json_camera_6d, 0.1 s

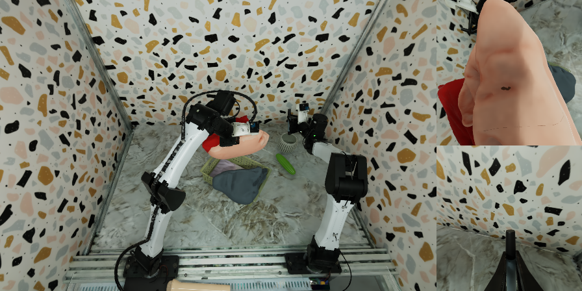R 365 -144 994, -31 -60 73, 95 -23 21, 14. L 80 -28 764, 55 26 79, 0 95 -31, 4. Camera 875, 0 -64 -77
{"right": {"position": [0.365, -0.144, 0.994], "rotation": [-0.046, -0.762, -0.646, 0.951, -0.232, 0.206], "gripper": 0.014}, "left": {"position": [0.080, -0.028, 0.764], "rotation": [0.836, -0.165, -0.524, -0.003, 0.952, -0.306], "gripper": 0.004}}

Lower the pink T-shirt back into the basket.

{"right": {"position": [0.363, -0.145, 0.991], "rotation": [-0.048, -0.760, -0.648, 0.949, -0.236, 0.207], "gripper": 0.000}, "left": {"position": [0.086, -0.030, 0.767], "rotation": [0.835, -0.165, -0.526, 0.004, 0.956, -0.293], "gripper": 0.000}}
